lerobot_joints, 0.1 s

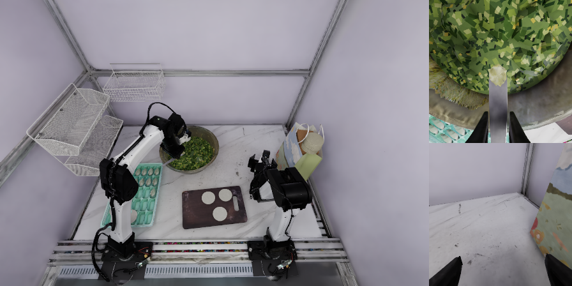R joints 6 105 24 68 25 4, 412 -328 83, 92 -33 -19, -33 -94 2, 93. L joints -25 119 118 -82 -1 14, 383 122 155, 12 -5 -99, -62 -78 -4, 19. Camera -131 -60 876, 64 -1 -77, -1 -100 0
{"right_j1.pos": 5.7, "right_j2.pos": 105.0, "right_j3.pos": 24.5, "right_j4.pos": 68.3, "right_j5.pos": 25.3, "right_j6.pos": 4.0, "right_grip.pos": 100, "left_j1.pos": -25.4, "left_j2.pos": 118.5, "left_j3.pos": 117.6, "left_j4.pos": -81.8, "left_j5.pos": -0.9, "left_j6.pos": 13.5, "left_grip.pos": 20}

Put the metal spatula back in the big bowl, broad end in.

{"right_j1.pos": 5.7, "right_j2.pos": 105.0, "right_j3.pos": 24.5, "right_j4.pos": 68.3, "right_j5.pos": 25.3, "right_j6.pos": 4.0, "right_grip.pos": 100, "left_j1.pos": -24.1, "left_j2.pos": 125.4, "left_j3.pos": 123.7, "left_j4.pos": -87.8, "left_j5.pos": -0.2, "left_j6.pos": 16.9, "left_grip.pos": 16}
